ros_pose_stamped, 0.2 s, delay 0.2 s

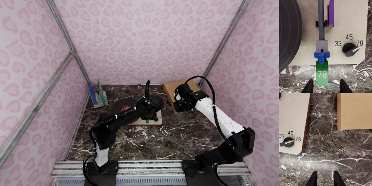R 319 -201 202, 34 5 -94, 17 -98 1, 24. L 293 1 143, 31 -5 -95, -3 -100 4, 38. Camera -115 61 888, 65 0 -76, -1 -100 -1
right_pose: {position: {x: 0.3189, y: -0.2009, z: 0.2016}, orientation: {x: -0.981, y: -0.086, z: -0.172, w: 0.012}}
right_gripper: {position: 0.0237}
left_pose: {position: {x: 0.2930, y: 0.0008, z: 0.1425}, orientation: {x: 0.987, y: -0.010, z: 0.160, w: 0.022}}
left_gripper: {position: 0.0381}

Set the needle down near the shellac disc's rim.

right_pose: {position: {x: 0.3192, y: -0.2008, z: 0.2018}, orientation: {x: -0.981, y: -0.086, z: -0.173, w: 0.013}}
right_gripper: {position: 0.0240}
left_pose: {position: {x: 0.2953, y: 0.0059, z: 0.1349}, orientation: {x: 0.986, y: -0.008, z: 0.165, w: 0.003}}
left_gripper: {position: 0.0386}
